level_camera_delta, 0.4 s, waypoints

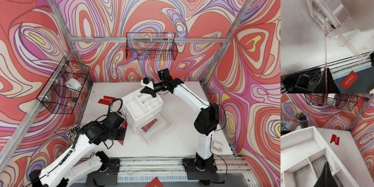R 12 610 513, -90 44 3, -3 -13 99, 0. L -112 688 256, 25 92 30, 97 -21 -15, 1. Camera 879, 0 77 63, 100 0 0

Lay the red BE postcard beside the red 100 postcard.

R505529499492502492500 L481524564513459488499
